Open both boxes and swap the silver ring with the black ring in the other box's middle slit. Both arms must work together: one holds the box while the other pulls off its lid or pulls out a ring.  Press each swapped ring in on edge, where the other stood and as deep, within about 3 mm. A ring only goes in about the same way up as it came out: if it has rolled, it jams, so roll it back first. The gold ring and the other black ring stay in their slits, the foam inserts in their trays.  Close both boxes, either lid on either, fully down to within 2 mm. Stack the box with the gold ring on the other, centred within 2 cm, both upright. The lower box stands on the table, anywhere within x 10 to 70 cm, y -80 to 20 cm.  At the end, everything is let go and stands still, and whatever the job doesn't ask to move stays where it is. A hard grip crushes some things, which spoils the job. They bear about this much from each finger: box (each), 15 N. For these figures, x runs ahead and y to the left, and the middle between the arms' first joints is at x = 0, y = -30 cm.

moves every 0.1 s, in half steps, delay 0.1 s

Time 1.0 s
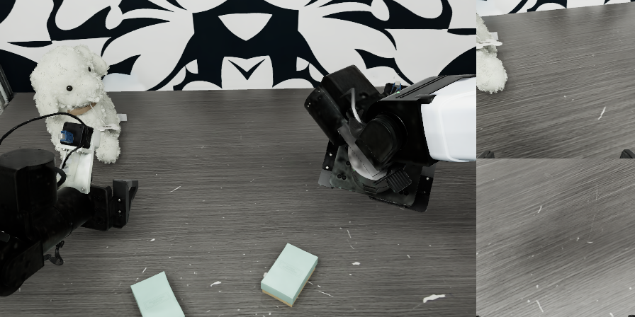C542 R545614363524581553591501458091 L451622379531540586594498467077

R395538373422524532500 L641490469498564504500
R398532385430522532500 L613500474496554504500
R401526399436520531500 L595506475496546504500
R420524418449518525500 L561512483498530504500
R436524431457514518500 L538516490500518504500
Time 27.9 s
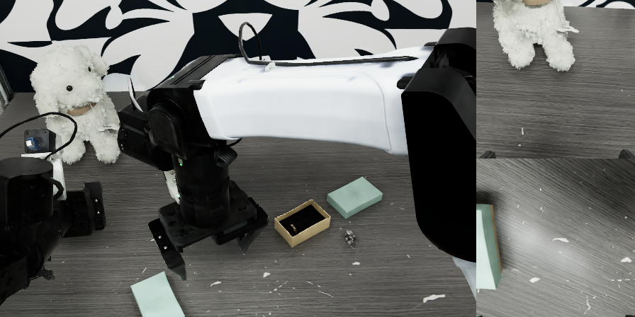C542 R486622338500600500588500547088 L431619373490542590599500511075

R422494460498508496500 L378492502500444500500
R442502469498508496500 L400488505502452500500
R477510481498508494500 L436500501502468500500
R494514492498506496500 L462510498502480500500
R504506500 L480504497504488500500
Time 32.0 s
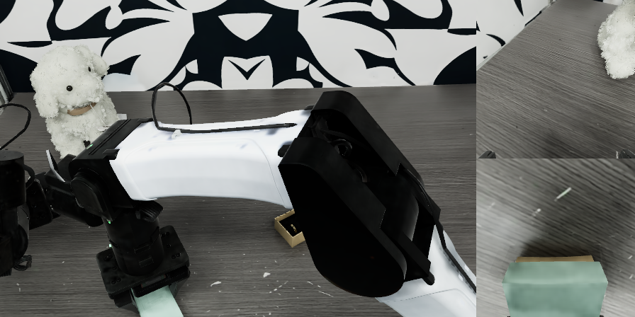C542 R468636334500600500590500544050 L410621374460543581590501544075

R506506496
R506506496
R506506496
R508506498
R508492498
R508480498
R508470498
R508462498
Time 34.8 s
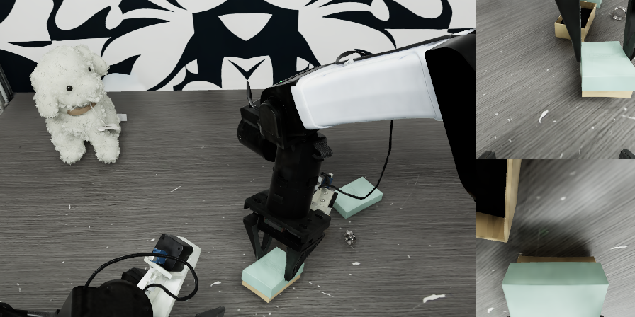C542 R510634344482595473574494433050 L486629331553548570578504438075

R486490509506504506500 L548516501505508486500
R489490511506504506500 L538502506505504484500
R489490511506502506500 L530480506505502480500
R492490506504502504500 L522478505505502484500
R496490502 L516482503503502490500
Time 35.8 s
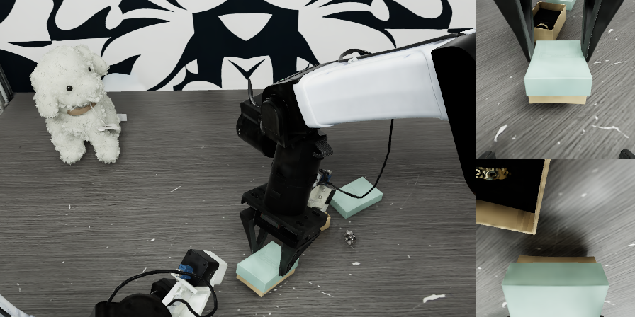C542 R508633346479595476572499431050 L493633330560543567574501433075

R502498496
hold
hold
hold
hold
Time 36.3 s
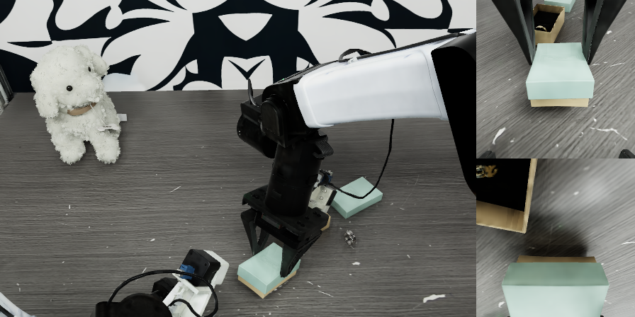C542 R509633345480595475572497431050 L494633330561543567574501433075

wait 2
L515510513500500500495
L527518527500502500495
L542522540500502500495
L546514546500504496495
L542502536502504494495
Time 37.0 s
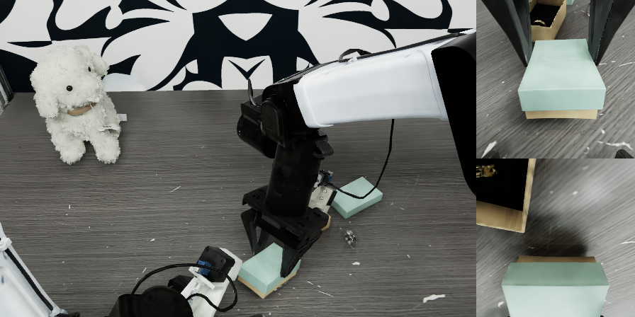C542 R509632345480595475572497431050 L498637334560545567574502433069

L531496524502504496495
L517496511502504498495
L506498506500502498495
L498502504500500500495
L496502502500500500495
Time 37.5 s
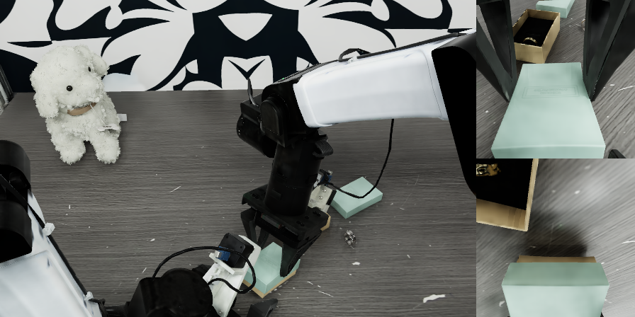C542 R508632345479595475572498431050 L503637338562543566573500431061

L496502502500500500495
L496502502500500500495
L496502502500500500495
L496502500500500500495
L496502498500500500495
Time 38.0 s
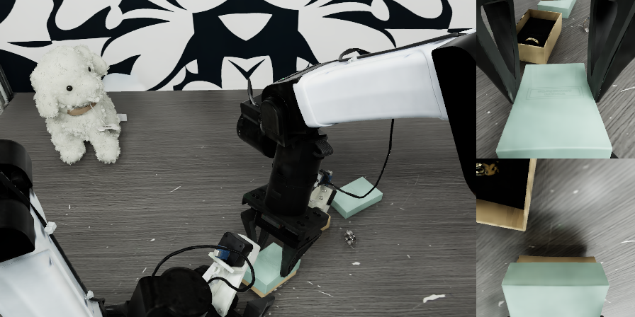C542 R508632345480595475572497431050 L503637339562542566573500432053

L498502498500500502495
L498502498500500502495
L498502498498500502495
L498502498498500500495
L498502496498500500508
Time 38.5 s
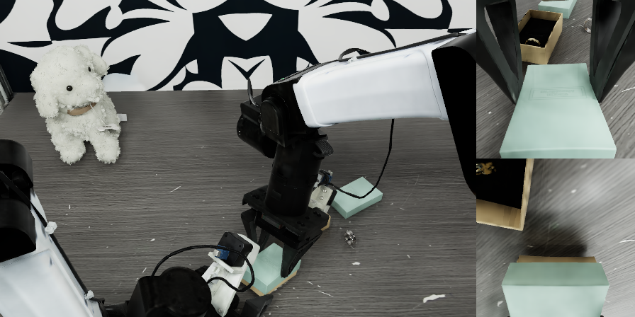C542 R509632345480595474573497431050 L503637339562542566573501432048

R498500504 L498502498498500500508
R496500504
R496500504
R498500504
R498500504
R498500504
R498500504
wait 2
R502490506
R504480508
R507468512
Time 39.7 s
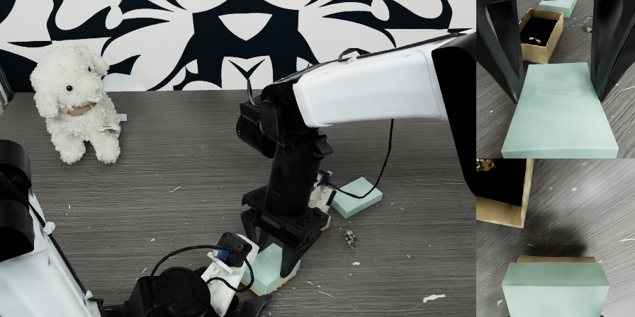C542 R508632344480595474573497431050 L503636339562542567573501432047

R509458512 L500504498
R515444513 L500510496
R521432515 L498516494498502506500
R534446494508500496500 L496522494497502510500
R546466470513500489500 L496518496498502508500
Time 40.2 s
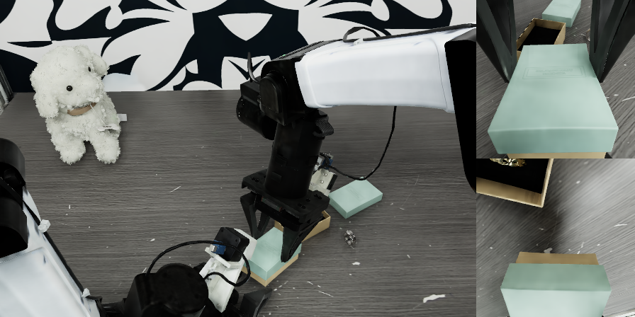C542 R509624348479595477573499431050 L502636339562542567574499432046

R566500430513498477500 L502496502
R576526416514498467500 L506484506506498494500
R570534426516500467500 L506482506506498494500
R571538436520502467500 L508482506506498494500
R571542442524502467500 L506484506506498494500
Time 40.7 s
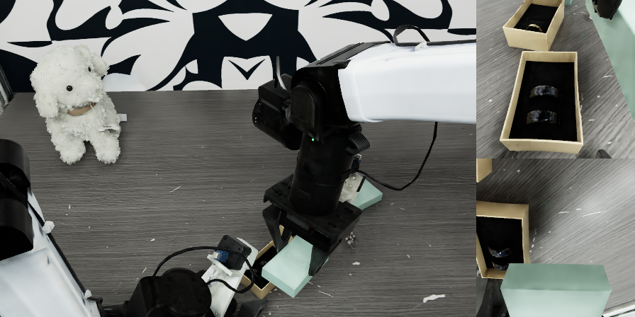C542 R517621336486598488574503433050 L502639338561546565573501431046

R565542450522504469500 L506486506504498494500
R550552469515504475500 L504490504
R538558490509506482500 L502494502
R530564496503506484500
R526560495499504486500
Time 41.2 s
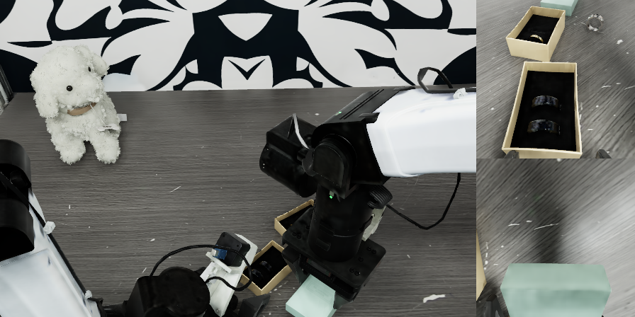C542 R523626329494600499575504434050 L502637339561543566573500432046

R524552493497502486500
R526550491497502486500
R527548489495502484500
R529546486495502484500
R529546486495502484500
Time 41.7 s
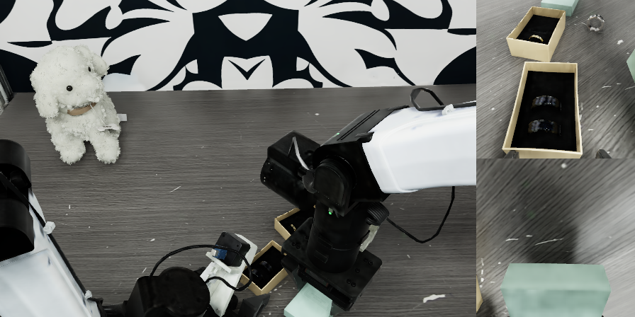C542 R523632330493600502574506433050 L502637339561543566574500432046

R529546484495500484500
R529546484493500484500
R529540484493500484500
R531534484493500482500
R531530482493500482500
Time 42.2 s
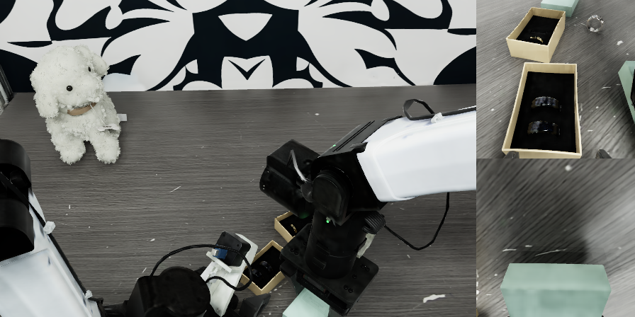C542 R523635331493600502574507433050 L502637339561543567574500432046

R533528482493500482500
R533528482493500482500
R533528482493500484500
R529524482493500486500
R519514487495500490500
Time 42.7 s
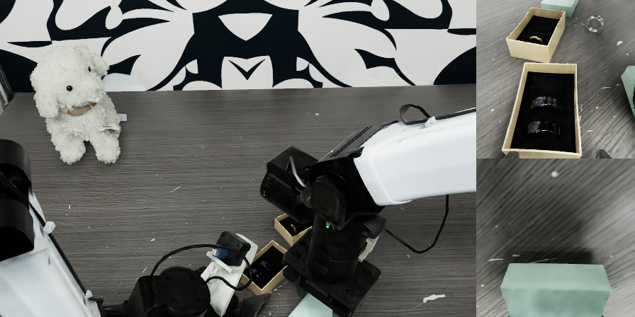C542 R525638330497600501574503433050 L502637339561543567574500432046

R514506491498500492500
R514506491498500492500
R514506491498500494500
R512506493496500494500
R512506493496500494500
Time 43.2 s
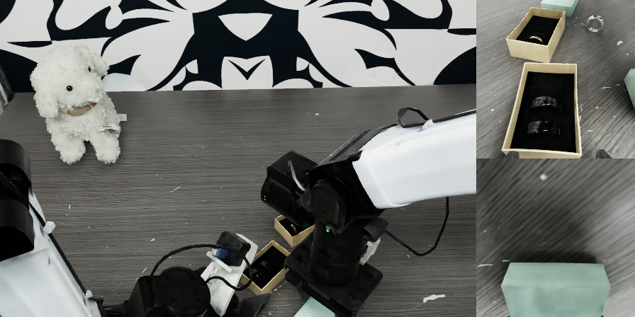C542 R525638329498600501574502432050 L502637339561543566574500432046

R510504493
R508500494
R506500494
R504500494
R504498494498500498538 L500498500500500500530
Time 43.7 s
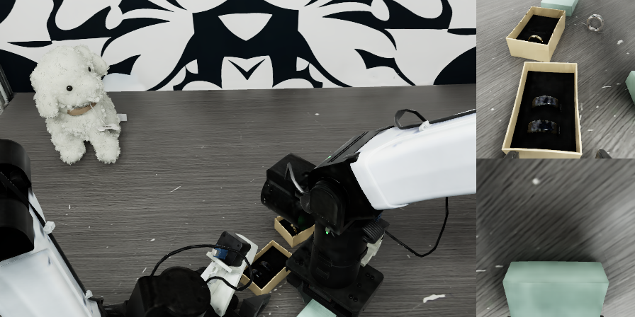C542 R526639329500600500574501432050 L502637339561543566574500432046

R504498496498500498538 L500498500500500500530
R494476502500500504522 L491492490500500500517
R483452515507500510500 L481488481
R477438517509500512500 L460480462
R473426523511500513500 L439482451
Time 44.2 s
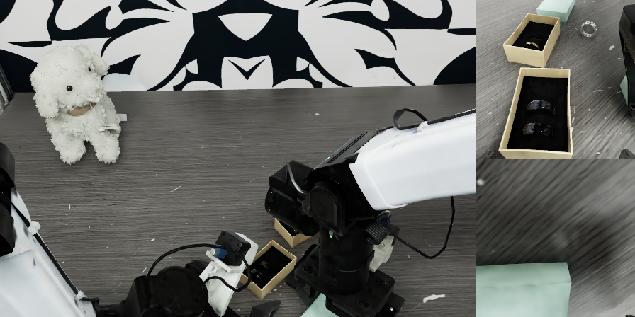C542 R530638325506600494573492433088 L502634337563541566572500431075

R473432521511500513500 L429484448498494506500
R477440519509500512500 L429486452498490506500
R477448519509500512500 L438500467496488508500
R471448522509500512500 L445514481497488510500
R436446545511504513500 L456526496497488512500
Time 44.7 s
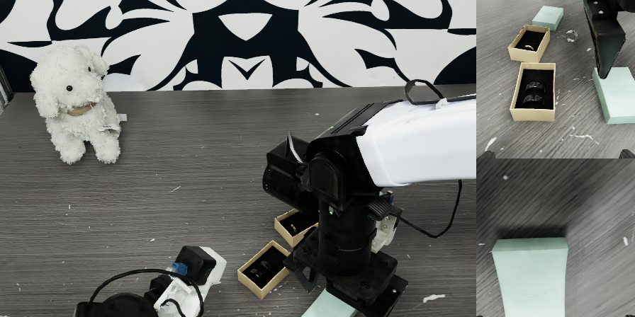C542 R530630326507600494573491432088 L494625326566538565571498430075

R403446569511506513500 L466530502497490512500
R380454584511508513500 L474526503497492510500
R378464584507508510500 L480520503498494506500
R397474567507510510500 L482516503498496504500
R413480557507508510500 L484514503
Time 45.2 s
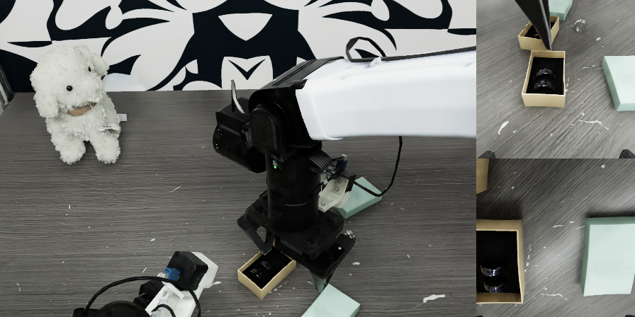C542 R513624339504600497572495431088 L491627326562541567573500432075

R446494531504508508500 L488512503
R465502520504506508500 L494506502
R475500513504504508500 L496504502
R475494513507502510500 L496504502
R475494513507502510500 L498504502
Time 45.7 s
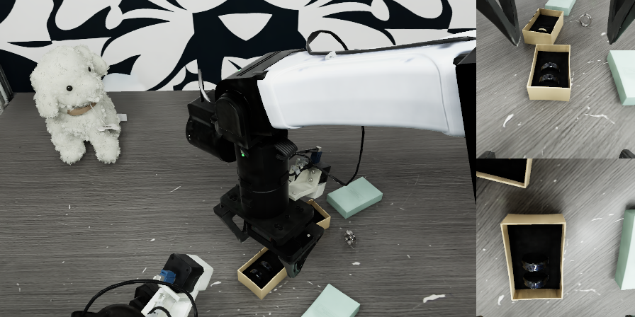C542 R508624342505600496570493429088 L490629326561542567574501432075

R475492513507502510500
R475492513507502510500
R475492513507502510500
R475492513507500510500 L504496500
R479492513507500510500 L502496500
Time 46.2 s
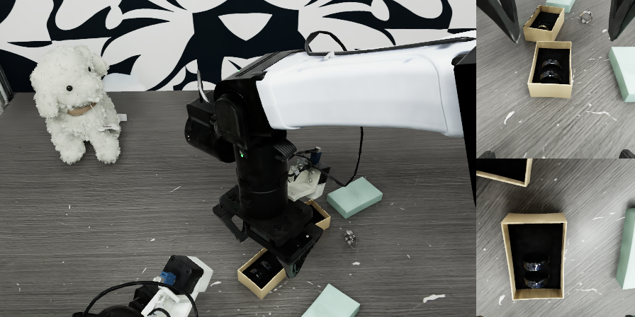C542 R507624343505600496570494428088 L489629326561543567574501432075

R485494511504500508500
R490498505
R494498502
R496498500
hold
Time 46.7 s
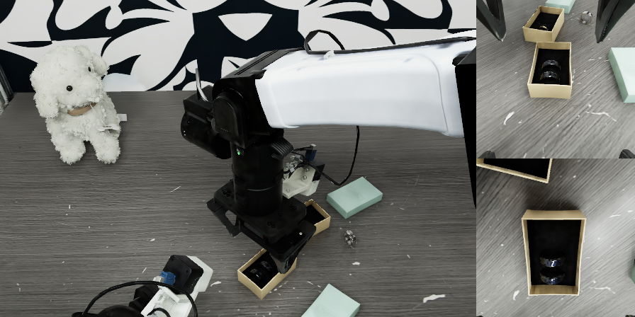C542 R505624344502600499570498428088 L489629326561543567574501432075

hold
hold
hold
R508520508500500500495
R517540517500500500495
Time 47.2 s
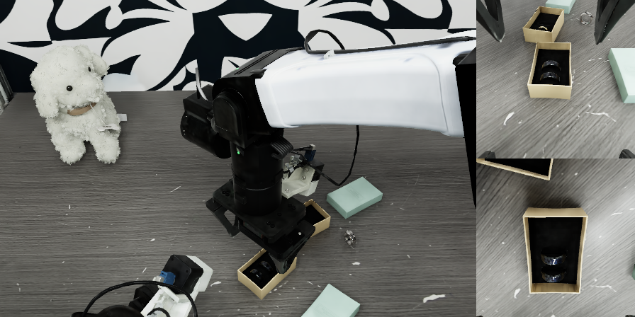C542 R504624344501600499570499428087 L489629326561542567574501432075

R519564517500500500495
R523580513498500498495
R515574509498500498495
R506558508500498498495
R504534506500498500495
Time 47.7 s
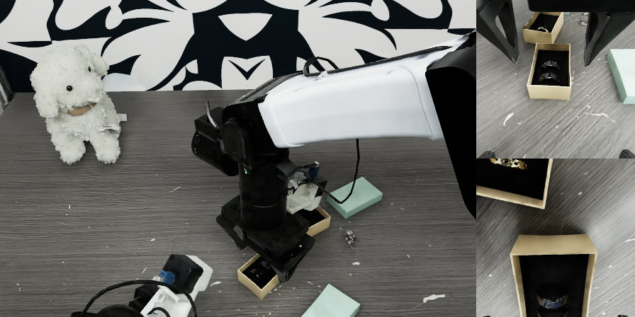C542 R506634346501600499569499427078 L489629326561542567574501432075

R506522504500498500495
R510516499500498498495
R514516497498498496495
R516514495498498496495
R516514495498498496495
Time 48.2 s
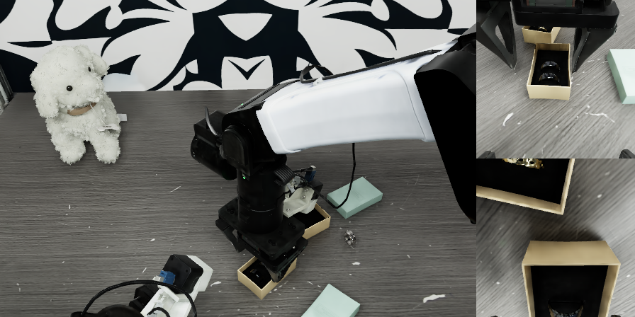C542 R505635347499600500569501427069 L489629326561542567574501432075

R514512495498498496495
R508506500498498498495
R504502502500498498495
R502502502500500498495
R502502500500500498495
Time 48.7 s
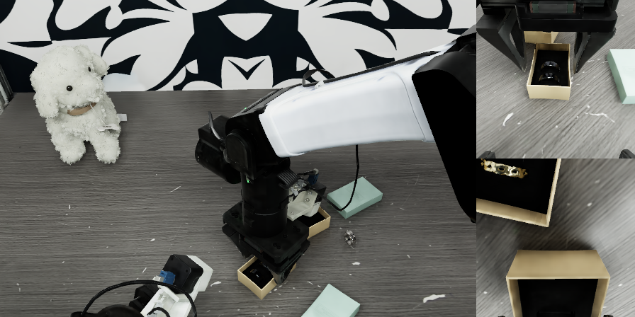C542 R507637347500600499570499428062 L489629326561542567574501432075

R502502500500500498495
R502500500500500500495
R500498500500500500495
R500498500500500500495
R500500500500500500495
